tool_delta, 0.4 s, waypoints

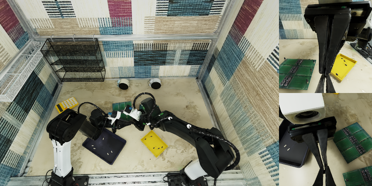R -52 745 403, -72 65 23, 31 1 95, 4. L -68 772 404, 100 0 -4, -4 -2 -100, 3. Camera 884, 0 77 63, 100 1 0

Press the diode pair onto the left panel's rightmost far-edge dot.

R499499500500500500496 L500500500500500500527
